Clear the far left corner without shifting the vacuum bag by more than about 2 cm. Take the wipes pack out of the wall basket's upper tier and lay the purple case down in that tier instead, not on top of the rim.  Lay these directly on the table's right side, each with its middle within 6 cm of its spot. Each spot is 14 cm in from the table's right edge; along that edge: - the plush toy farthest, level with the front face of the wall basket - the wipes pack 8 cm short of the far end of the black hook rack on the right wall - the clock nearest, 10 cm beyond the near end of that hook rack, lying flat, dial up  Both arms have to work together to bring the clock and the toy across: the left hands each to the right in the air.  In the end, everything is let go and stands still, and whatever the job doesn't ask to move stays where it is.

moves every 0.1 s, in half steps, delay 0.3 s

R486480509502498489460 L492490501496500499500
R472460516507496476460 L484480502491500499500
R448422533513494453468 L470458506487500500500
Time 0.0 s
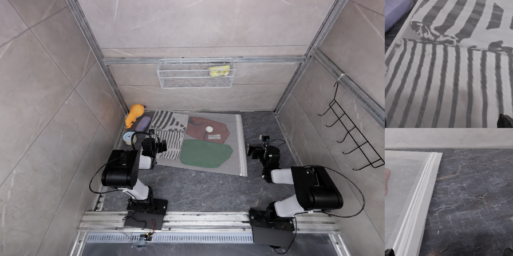C552 R591699376500537593600500500091 L438707387493551586600499508091

R435382550521494438489 L462438513487500498500
R428356561526496423494 L453430510478502499500
R432354560525500415500 L448438501468504499500
R436362554523502409500 L439448494454506497500
R436366552523502407500 L433458490447506495500
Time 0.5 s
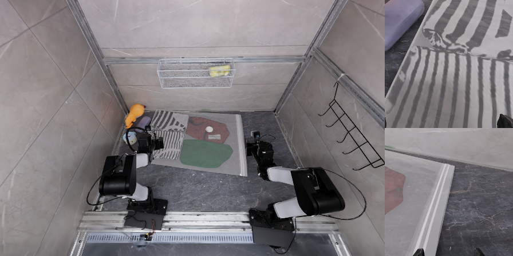C552 R580689381499532595597479508042 L433700389492555583599499511091

R434370555520502406500 L426476483440508493500
R429376557519502404500 L424500478433508491500
R426372555519502404500 L422524472428508489500
R422370555519500404500 L422528470428508489500
R419368554521500404500 L424526469433508490500
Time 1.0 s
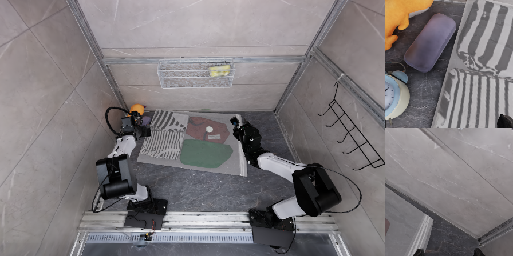C552 R562662393503512599573432506042 L415684394490570570599501513091

R417368554521498404500 L426526469435508489500
R428388566517498416500 L439534471441508489500
R438406577512500426500 L450544471448506491500
R460440580507500449500 L477552470461506492500
R474470577501500466500 L493552473473504495500
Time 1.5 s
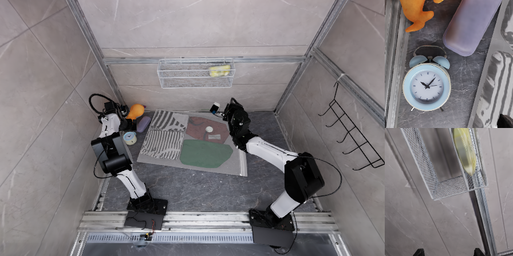C552 R545636406500495600526404495042 L396686396493591541599502512091

R486494550497498480500 L500532477482502498500
R498500530498498488500 L499516485489502500500
R502498512500498494500 L500512487491500499500
R500490506 L500512487491500499500
R500488506 L500512489493500498500
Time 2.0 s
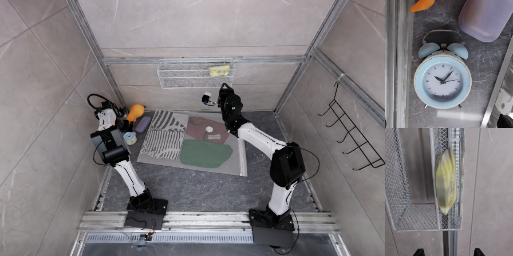C552 R538626419498491600500400491042 L391693394496597526599501510091

R500488506 L500512489492500496500
R500488506 L501510491493500498500
R501492504 L500508494
hold
L496496501
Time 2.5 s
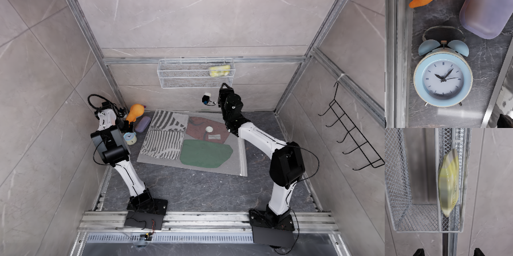C552 R538626419497491600498400491042 L391694393497597523600501510091

L496494501
L497494503
L499496503
L498496501
hold
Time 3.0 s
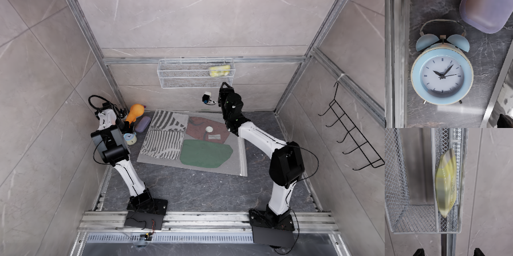C552 R538625420497491599498400490042 L391695393497598521600501510091

hold
R500500523504500501500 L498520505502502499500
R498502547511500500500 L498542511
R497504571515498501500 L498562518502504499500
R496506580519498500500 L500580517
R495498570519496500500 L502580516
R494484555518496502500 L502568518
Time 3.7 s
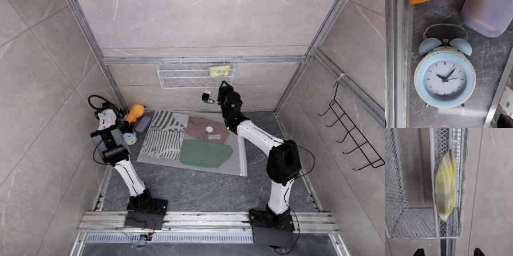C552 R538626425497489599499401488042 L390696394496597523600501509091

R493472541513496502500 L503558520
R492468532511496502500 L505554520
R494476519507498502500 L507542514
R495496510 L509530507
R496512506 L508518506
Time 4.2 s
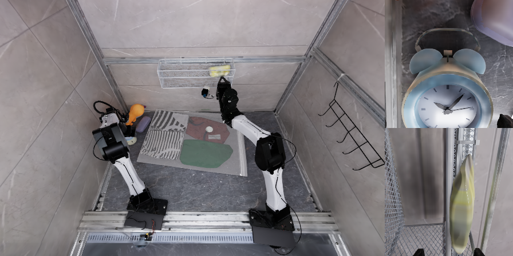C552 R537628439496481598499402481042 L389708396497598522600501509091

R495516504 L510514503
R495514504 L511516500
R496510501 L511516500
R498506501 L510514499
L509510501
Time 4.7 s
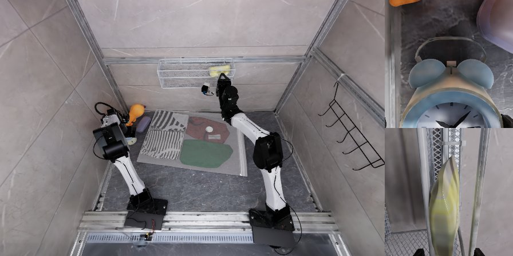C552 R537625441496478598500402478042 L388711397496597523600502509091

L507506502
L507502502
L507502502
L504500501
hold
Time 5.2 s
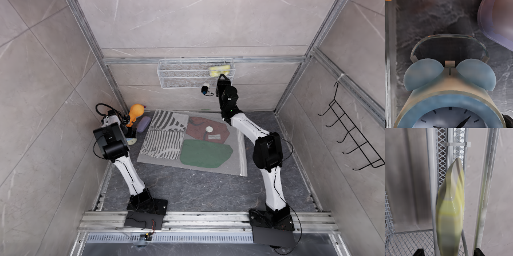C552 R537626441496479598499402479042 L389712397497597522600501509091

hold
hold
R498500507 L500500500500500500460
R499498515 L500500500500500500460
R498496526 L498500501498500501460
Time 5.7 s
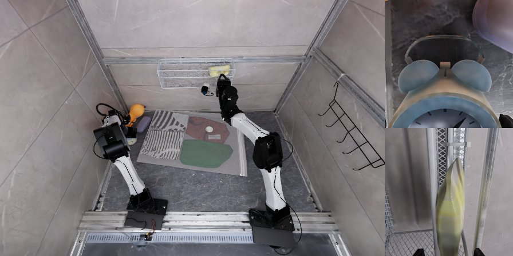C552 R537626441496479598499402479042 L390712397497597522600501508091

R500494530 L499500498498500501460
R503492533 L499500498498500501460
R506492534
R506494534
R504498535
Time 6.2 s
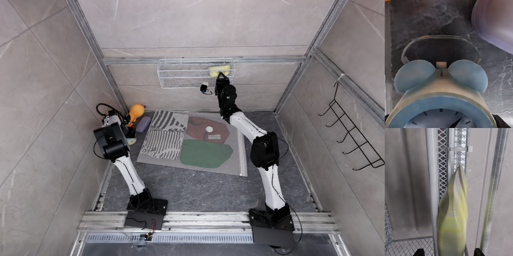C552 R536626444495479598499402479042 L390712397498597523600501508075

R504504524
R505504513
R506502504
R505496502
R505496502
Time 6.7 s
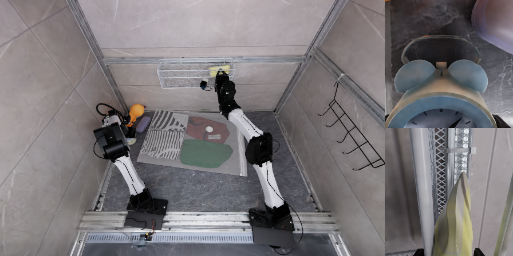C552 R536625450496479598499402479042 L390712397498597523600500508075

R505496502
R505496502
R505500502
hold
hold
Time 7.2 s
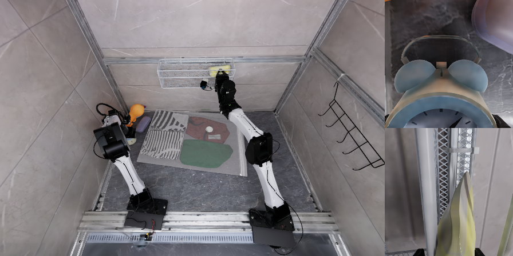C552 R536624450496479598499402479042 L390712397498597522600501508075

hold
hold
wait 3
R497500499500498500478
R497500499500498500478
R498504501500500500487
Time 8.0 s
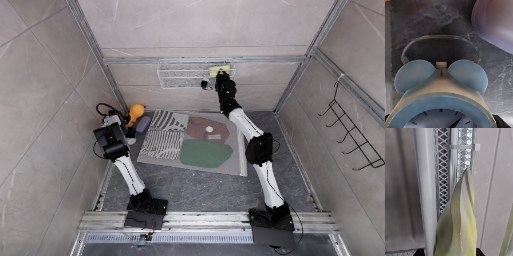C552 R537624451496480598499402480042 L390712397498597522600501508075

hold
hold
hold
R500502500499500498506
hold
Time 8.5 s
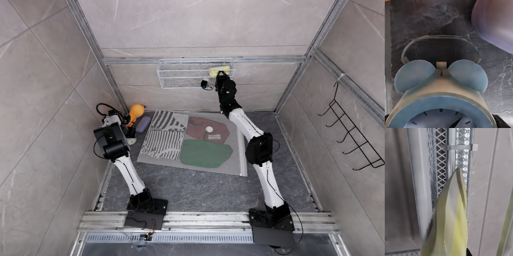C552 R536624451496479598500402479024 L390712397498597522600501508075

R499502490
R500502481
R501502472
R506502468495502498500
R503502467493504498500
R503500465494504500500
R502496463494504500500
R499492462494506500500
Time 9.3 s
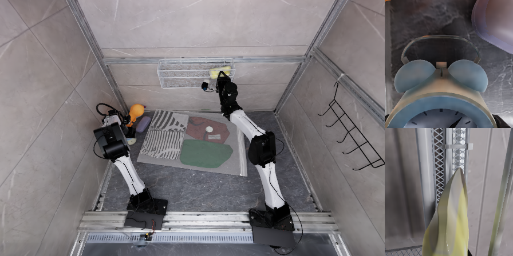C552 R537625448493476597500403476023 L390712397498597522600501508075

R498488471494506500500
R498488477494506500500
R498486482494504500500
R498486482494504500500
R496486482494504500500
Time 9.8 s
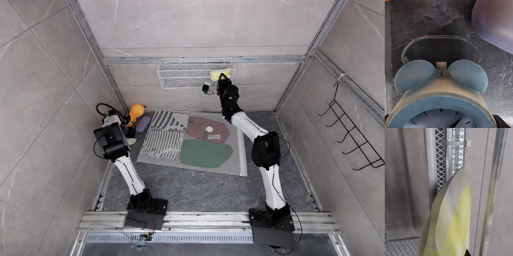C552 R538625444494477597500403477022 L390712397498597522600501508075

R496486482496504499500
R497486486
R499488490
R505488496
R508488497
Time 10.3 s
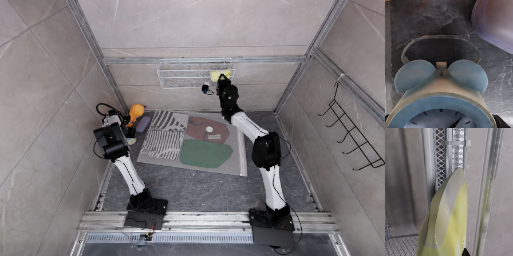C552 R537625443495479598499402479021 L390712397498597522600501508075

R506488498
R506488500
R506488500
R504488499
R501488497
R499488498
R501488497
R501488497
R499488498
R499490498
R501490497
R501490497
R501490497
R501490497
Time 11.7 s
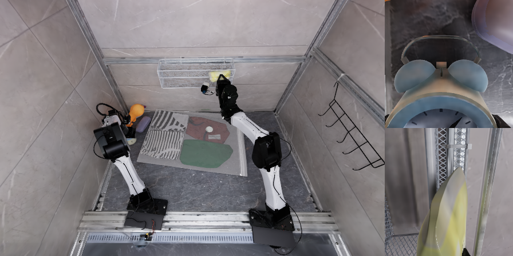C552 R537625442496480598498402480021 L390712397498597522600501508075

R501492497
R501492497
R501492497
R501492497
R501494497
R502494499
R499496498
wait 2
R501500478498500501490 L500478500
R502504457 L500456500
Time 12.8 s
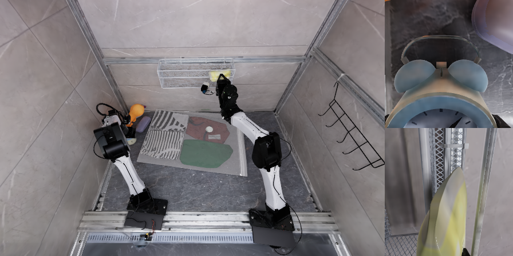C552 R537625442496479598499402479021 L390712397498597522600501508075

R504506437 L499424503
R502504427503500501481 L496398508
R508514425501500502482 L510380509506498500490
R519528426497502503482 L525372506
R554558430488506502490 L567386510504492494490
R585578434480510503490 L601398516504486492490
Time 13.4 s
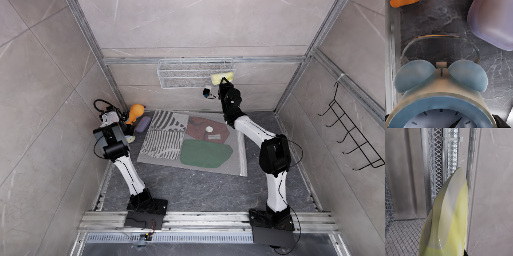C552 R539625430495480598498402480017 L389703398498598520600500508075

R607596435474512505490 L629420518503482490490
R623600440470514506490 L641430521505478490490
R628606441468514507490 L640436519509472488490
R619612439468512507490 L634436521511470490490
R610624438464508506490 L632436520514468491490
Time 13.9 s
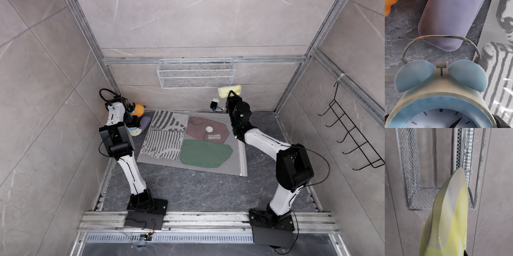C552 R554636414499491600498400491017 L409692402503599516599496509075

R604636440461506505490 L633438517514468491490
R602642441459506504490 L636438512513468489490
R602644439459506504490 L634438508515468488490
R599646438457504504490 L632438502515468488490
R598646436458504506490 L633442500515468488490
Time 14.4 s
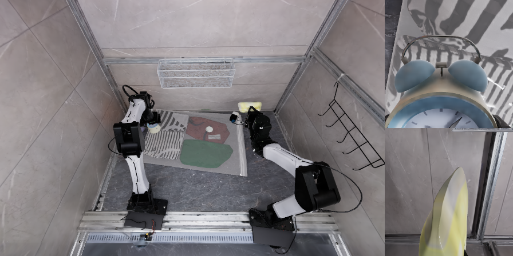C552 R578650401510505599501400505017 L437690405506599514598491519075

R596648435458502506490 L632440496515468488490
R593650433458502508490 L634442495514468487490
R589650433458500508490 L632448490514468487490
R588648431460500506490 L630456484512466485490
R568646440464496506490 L630468478508466487490
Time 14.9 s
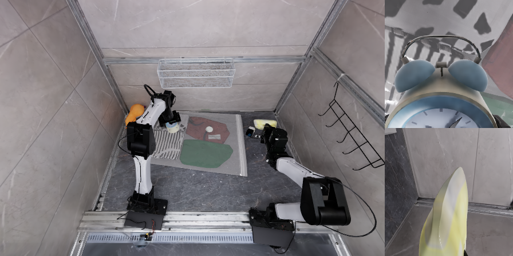C552 R602671387518524595505403524017 L467688403509599515595487529075

R549646451468494505490 L631472480507466485490
R516642473477490506490 L630478478507466485490
R497632486484490503490 L629488474505466485490
R490602495492490503490 L622492472504466486490
R491576499498492501490 L617490476505466485490
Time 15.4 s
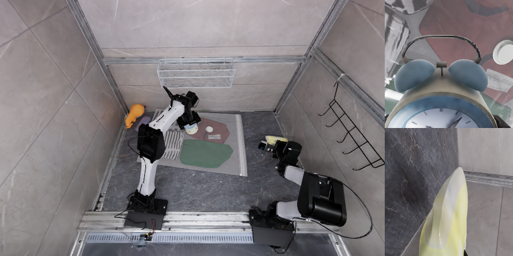C552 R621694374523542588510409541017 L496683396514597519590480539075

R494554500 L591486483505470485490
R496550499 L571486490506472487490
R495546493 L535484505506478492490
R494542489492498503490 L513484514506482494490
R493538487491498503490 L498486518508486497490
